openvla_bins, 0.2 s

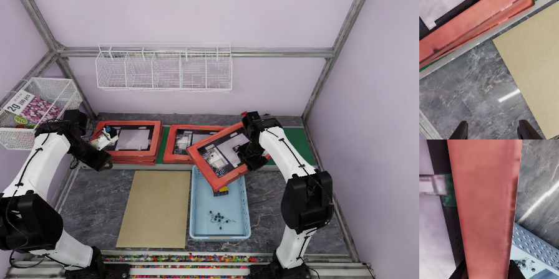R 145 103 853, -9 57 82, 54 72 -43, 31. L -386 87 809, 13 44 89, 86 39 -32, 48. Camera 873, 1 -63 -78

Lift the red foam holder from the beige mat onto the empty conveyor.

156 115 137 128 146 151 0 158 121 140 137 151 147 131
